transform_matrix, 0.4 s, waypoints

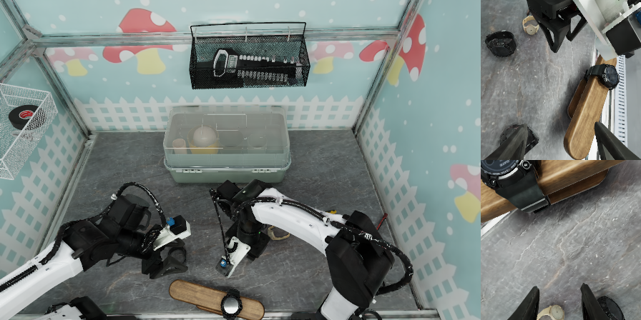R 166 -86 113, -18 9 -98, 58 81 -4, 41. L 143 79 169, 2 -72 -69, -95 -22 20, 68. Camera -120 -71 886, 62 -1 -78, -1 -100 0
right matrix: -0.791 0.583 -0.183 0.166 0.578 0.812 0.086 -0.086 0.199 -0.038 -0.979 0.113; gripper: 0.041
left matrix: 0.301 -0.953 0.019 0.143 -0.658 -0.223 -0.719 0.079 0.690 0.204 -0.695 0.169; gripper: 0.068

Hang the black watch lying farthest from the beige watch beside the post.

right matrix: -0.617 0.753 -0.227 0.238 0.692 0.657 0.298 -0.102 0.374 0.027 -0.927 0.116; gripper: 0.030
left matrix: 0.759 -0.647 0.073 0.199 -0.396 -0.548 -0.737 0.055 0.517 0.531 -0.672 0.212
